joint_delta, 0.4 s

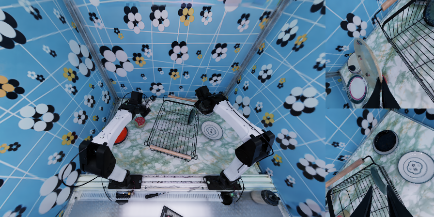R joints 21 102 100 -60 22 65, 426 -206 231, 53 -19 -82, -68 -67 -29, 28. L joints -13 92 80 -36 6 35, 425 185 220, 62 -26 -74, -67 -67 -32, 4. Camera -47 67 798, 64 1 -77, 1 -100 0

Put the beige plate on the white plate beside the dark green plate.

R567591590366602524501 L560493438558431604496
